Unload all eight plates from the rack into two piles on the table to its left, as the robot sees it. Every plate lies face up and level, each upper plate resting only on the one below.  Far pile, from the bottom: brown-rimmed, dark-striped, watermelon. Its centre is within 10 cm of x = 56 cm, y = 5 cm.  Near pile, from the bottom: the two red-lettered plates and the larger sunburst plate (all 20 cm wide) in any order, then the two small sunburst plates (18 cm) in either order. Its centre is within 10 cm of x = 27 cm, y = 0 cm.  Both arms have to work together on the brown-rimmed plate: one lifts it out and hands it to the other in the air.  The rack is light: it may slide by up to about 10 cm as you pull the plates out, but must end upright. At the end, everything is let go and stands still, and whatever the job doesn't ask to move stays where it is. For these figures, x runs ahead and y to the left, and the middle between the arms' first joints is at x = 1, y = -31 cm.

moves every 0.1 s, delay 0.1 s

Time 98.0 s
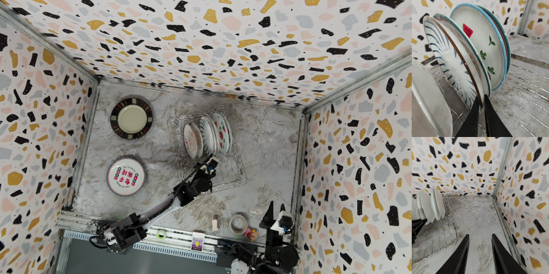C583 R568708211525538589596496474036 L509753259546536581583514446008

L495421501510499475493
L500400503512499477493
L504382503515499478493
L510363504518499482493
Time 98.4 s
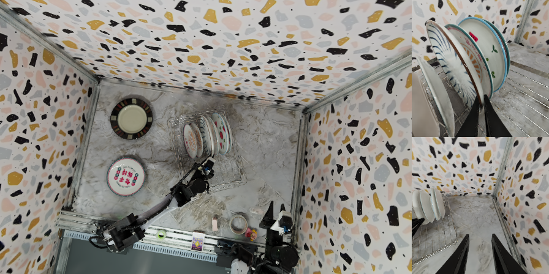C583 R568708211525538589596496474036 L509749259549532581584508446008

L514346505520499485493
L512337503522500490493
L507339499522501495493
L488360494519503504493
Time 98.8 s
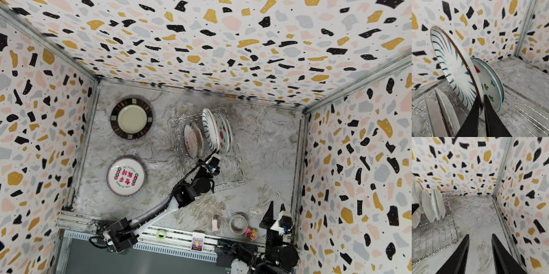C583 R568708211525538589596496474036 L515725264548524584585510449008

L470384492516504511493
L441423494512504520493
L420449500509504525493
L404470510508503527493
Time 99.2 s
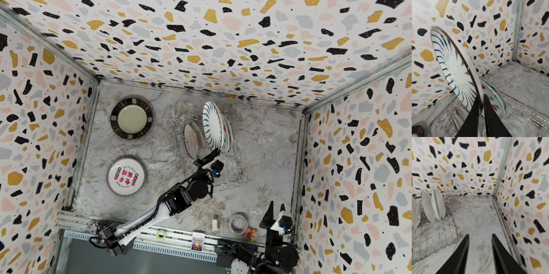C583 R568708211525538589596496474036 L511705262551525582578527443008

L398481515508502527493
L405487514508504525493
L414490510508506525493
L421490508508508524493
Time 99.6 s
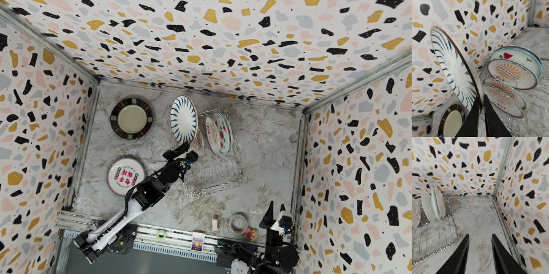C583 R568708211525538589596496474036 L479713270541545580564548440008

L423490508509509523493
L423491510509509523493
L423492512510509523493
L425494513510509523493
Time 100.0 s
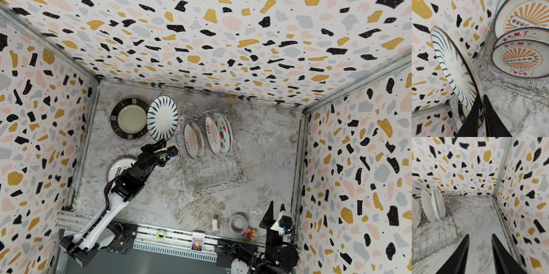C583 R568708211525538589596496474036 L449726275529563572541560431008

L427496514510509524493
L429499514509509525493
L431501515509509525493
L432506517508510526493
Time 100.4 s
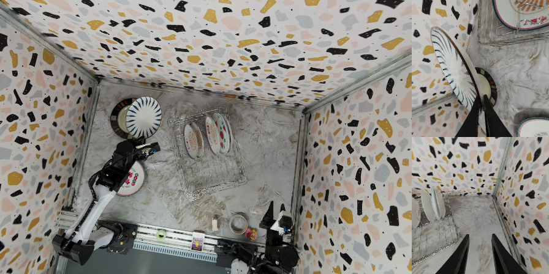C583 R568708211525538589596496474036 L427737278517572567523563426008

L433514519507509527493
L441521521506509527493
L449526522505508526493
L464515521507507521493
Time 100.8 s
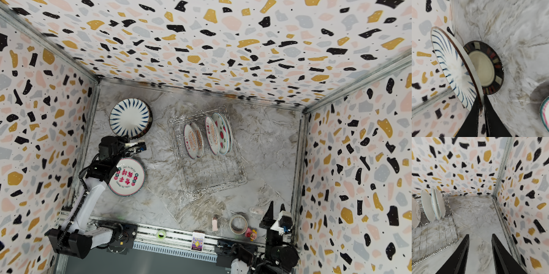C583 R568708211525538589596496474036 L403752280501580560498560420008

L475501521510506516493
L486483520514504510493
L492472520516502505493
L495470518515500502493
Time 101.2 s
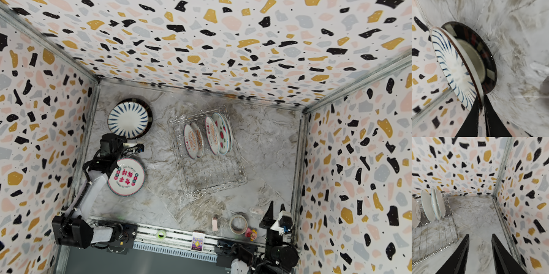C583 R568708211525538589596496474036 L398759282495582557484556419008

L495471515514498501493
L495473513513498500493
L495473513513497500493
L496473512512498500493
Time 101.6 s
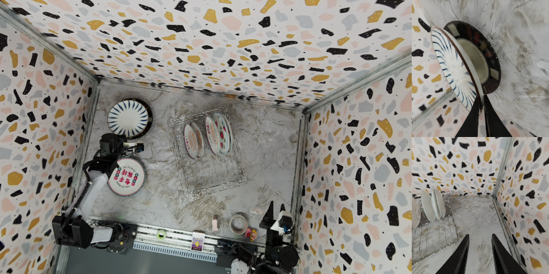C583 R568708211525538589596496474036 L398759283494580560483558420008

L497474511511498500493
L498476509509499499493
L500481506507499499493
L500490504504500499493
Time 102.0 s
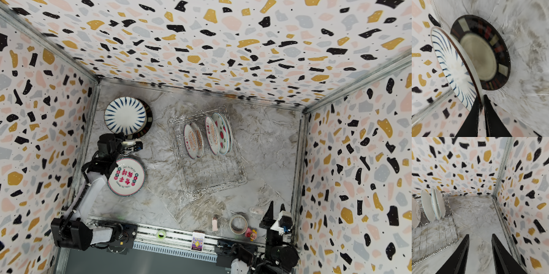C583 R568708211525538589596496474036 L397754285493576565484564425008

hold
L501504499
L501505498
L501505498
